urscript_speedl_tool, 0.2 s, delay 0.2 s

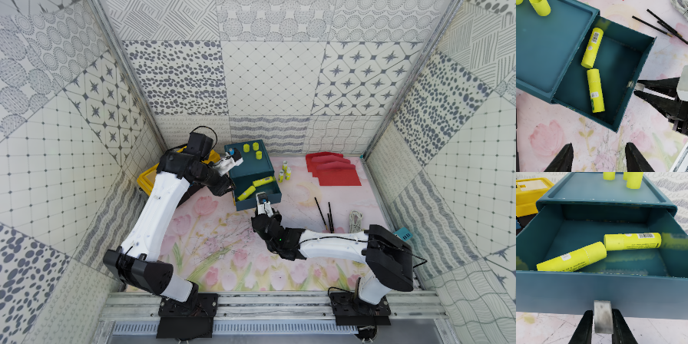R 12 716 409, -24 36 90, 96 -2 27, 14. L -99 587 429, 45 82 35, 62 -1 -79, 42. Camera 901, 0 77 63, 100 0 0

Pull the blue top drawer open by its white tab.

speedl(in_tool([-0.018, 0.003, -0.056, 0.00, 0.01, -0.01]), a=5) # right
rq_move(255) # right
speedl(in_tool([0.000, 0.000, 0.000, 0.00, 0.00, 0.00]), a=5) # left
rq_move(132) # left
